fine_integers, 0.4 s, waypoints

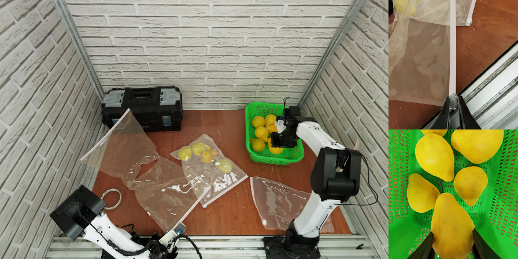R 414 -337 100, 29 -1 -96, -4 -100 0, 46. L 36 156 52, 65 -23 -72, -61 -72 -32, 12. Camera -127 67 883, 63 -1 -78, -1 -100 0
41399,-33733,10010,30982,-540,4553,4574,3605,15649,5223,-26250,11521,-11453,1202

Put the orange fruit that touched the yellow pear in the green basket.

41568,-33841,7811,30961,-718,4579,4212,3619,15634,5241,-26244,11521,-11481,936
